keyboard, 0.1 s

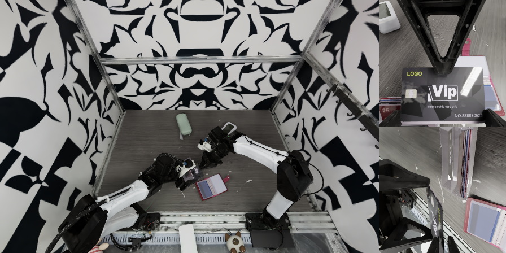R 61 755 342, -60 76 -24, 71 65 28, 8. L 6 779 320, 79 52 32, 37 1 -93, 85. Camera 896, 0 78 62, 100 0 0

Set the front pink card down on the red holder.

R> d1 r1 L> x1
